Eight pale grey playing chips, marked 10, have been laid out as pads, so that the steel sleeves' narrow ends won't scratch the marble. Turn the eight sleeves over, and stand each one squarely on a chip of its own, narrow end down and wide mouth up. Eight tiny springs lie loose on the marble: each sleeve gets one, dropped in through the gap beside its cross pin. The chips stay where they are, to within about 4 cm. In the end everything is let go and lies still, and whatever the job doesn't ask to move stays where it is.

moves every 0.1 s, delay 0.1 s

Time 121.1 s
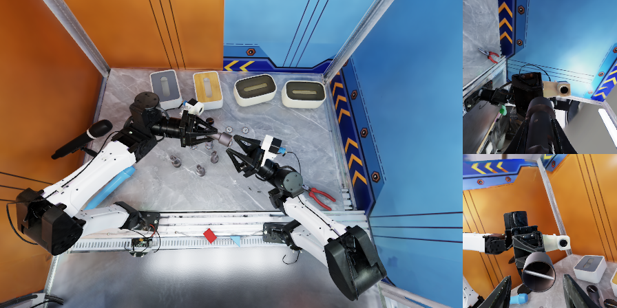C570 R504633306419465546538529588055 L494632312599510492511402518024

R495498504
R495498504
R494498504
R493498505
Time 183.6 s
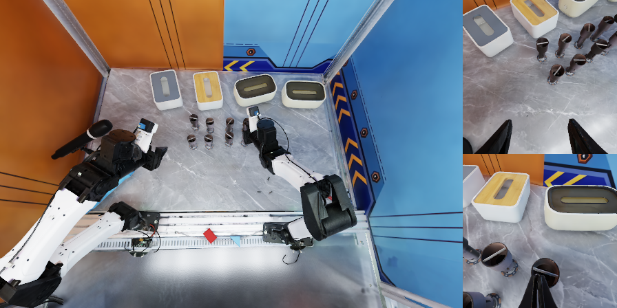C570 R523684352470550581594500535004 L444660313530571564591500458060

R501486507506501503497
R500489506505501502497
R500492503503501501497
R500496502
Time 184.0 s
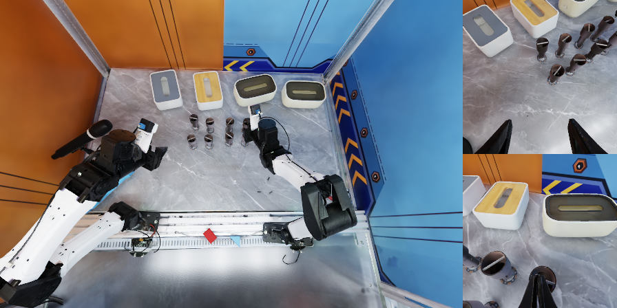C570 R524682354469545584594500534004 L444660313530571564591500458060

hold
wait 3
R501504500
R501507500
R501510500
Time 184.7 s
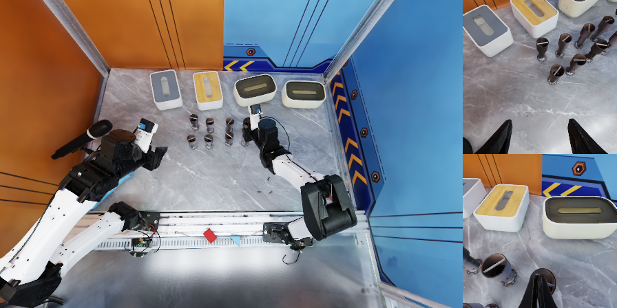C570 R524681354469544584594500534004 L444660313530571564591500458060

R502513500
R502514499
R503513500
R503511500
